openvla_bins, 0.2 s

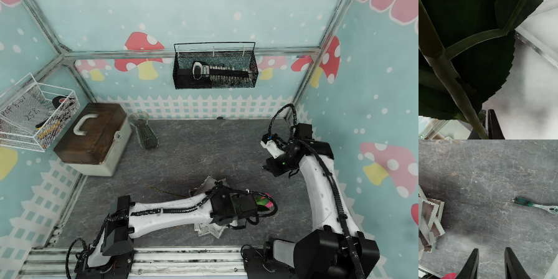R 242 106 686, -18 31 93, 89 -36 29, 29. L 18 238 668, -10 15 98, -13 98 -16, 2. Camera 796, 0 -62 -78

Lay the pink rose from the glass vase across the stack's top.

128 128 128 128 128 128 82 128 128 128 128 128 128 0
